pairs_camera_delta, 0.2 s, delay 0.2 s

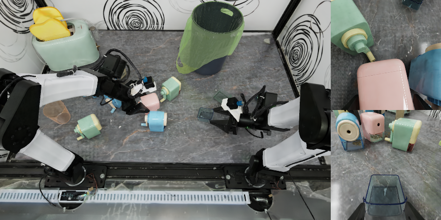R 191 25 752, -88 -11 47, 35 -82 46, 53. L -79 -28 753, 65 29 70, 16 85 -50, 70. Camera 703, 0 -49 -87

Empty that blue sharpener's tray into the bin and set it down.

R: position x=+5 y=+8 z=+14 rotation rx=-2.2 ry=+4.1 rz=-0.3 grip=+19 | L: position x=+1 y=+0 z=+8 rotation rx=-0.3 ry=-0.8 rz=-0.2 grip=-29
